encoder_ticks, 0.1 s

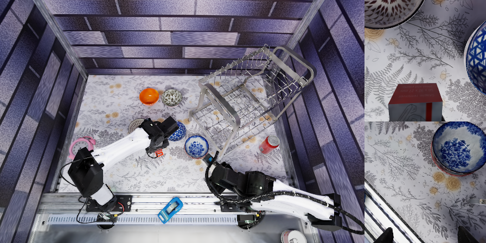R joints 73 40 45 -63 16 23, 97 -148 157, 40 40 -82, 70 -71 0, 65. L joints -48 97 76 -65 -12 -70, 241 95 100, 20 9 -98, 39 -92 -1, 33. Camera -86 -17 980, 46 -1 -89, 0 -100 1
2883,2498,2556,1333,2231,2309,65,1504,3147,2909,1303,1917,1252,33

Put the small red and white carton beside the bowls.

2883,2498,2556,1333,2231,2309,66,1441,3155,2898,1304,1893,1141,31
